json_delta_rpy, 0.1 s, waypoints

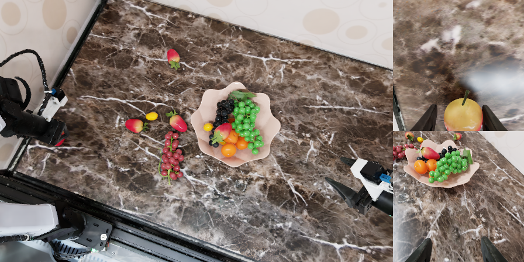R 340 -280 151, 39 75 -53, 92 -37 14, 57. L 222 475 24, 16 0 -99, -4 -100 0, 50. Camera 156 14 748, 27 9 -96, 33 -94 0

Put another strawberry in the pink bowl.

{"right": {"position": {"x": 0.0, "y": 0.2, "z": 0.1}, "rotation": {"roll": 0.3, "pitch": 0.0, "yaw": 0.1}}, "left": {"position": {"x": -1.1, "y": -6.5, "z": -6.5}, "rotation": {"roll": -0.3, "pitch": 0.3, "yaw": -1.0}, "grip": 0.37}}
